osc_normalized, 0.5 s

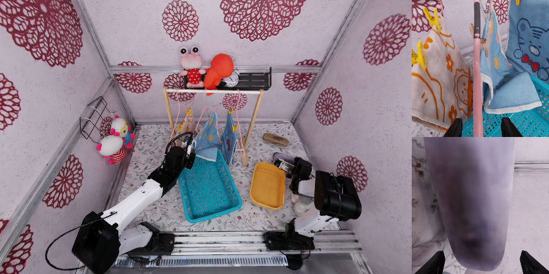R 361 -446 67, 78 -40 -48, 41 -25 88, 77. L 350 140 231, 88 -27 -40, -37 -91 -17, 42. Camera -129 63 896, 64 0 -76, -1 -100 0

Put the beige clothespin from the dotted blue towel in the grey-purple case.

[-0.053, 0.099, 0.399, -0.005, 0.026, -0.033, -0.57, 0.000, -0.002, 0.004, 0.005, 0.005, -0.002, 0.11]
